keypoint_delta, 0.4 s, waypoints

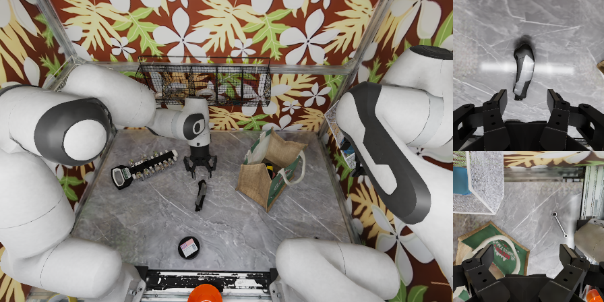R 356 506 378, 2 100 4, -1 4 -100, 85. L -99 781 504, 2 92 -40, 100 0 4, 52. Camera 887, 0 77 63, 100 -1 0

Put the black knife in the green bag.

R500500500 L494583502506500502498500496
